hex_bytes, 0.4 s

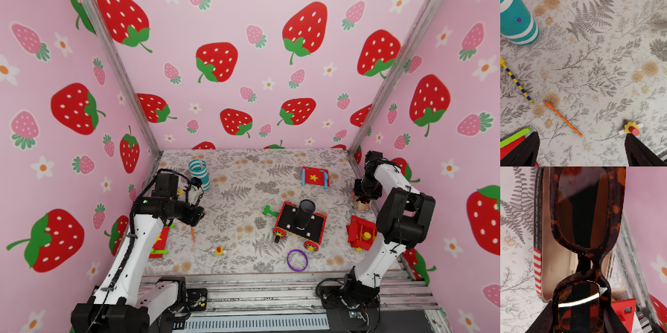R 526 766 512, 28 95 12, 89 -22 -40, 41. L -198 673 382, 25 85 46, 88 0 -47, 76. Camera 863, 1 74 67, 100 -1 0

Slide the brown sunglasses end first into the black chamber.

80380280480E8037F89FE80080080080080080034B
